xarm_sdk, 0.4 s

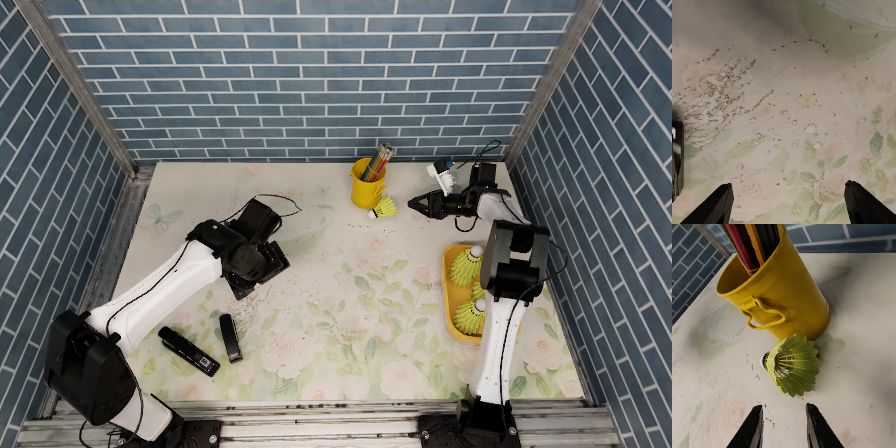R 547 -259 77, 38 83 -41, 63 -56 -54, 29. L 298 115 148, 25 -14 -96, 48 -84 25, 75. Camera -107 -22 926, 57 -2 -82, -2 -100 1
right.set_servo_cartesian([547.0, -259.1, 76.8, -127.2, -47.1, 4.6])
right.set_gripper_position(268)
left.set_servo_cartesian([297.8, 115.2, 148.0, 165.4, -8.4, 32.1])
left.set_gripper_position(693)

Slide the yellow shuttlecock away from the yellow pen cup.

right.set_servo_cartesian([545.5, -251.1, 74.0, -124.3, -47.9, 4.4])
right.set_gripper_position(259)
left.set_servo_cartesian([297.8, 115.2, 148.0, 165.5, -8.4, 32.1])
left.set_gripper_position(686)
